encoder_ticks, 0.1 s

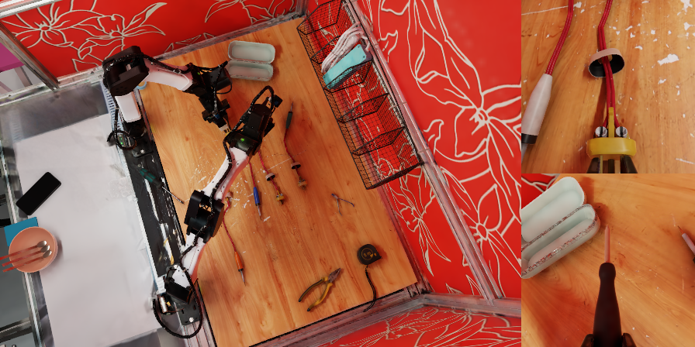R joints 45 140 122 -21 -12 21, 443 184 120, 40 68 -62, 59 -71 -39, 18. L joints 1 98 47 -23 44 81, 314 192 44, 22 -70 -68, -97 -13 -18, 14. Camera 246 -350 1400, 9 24 -97, 94 -33 1
2565,3646,3440,1806,1915,2289,18,2061,3164,2588,1784,2546,2967,14

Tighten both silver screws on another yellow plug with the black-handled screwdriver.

2554,3806,3581,1830,1982,2048,5,2069,3201,2648,1680,2576,2926,0
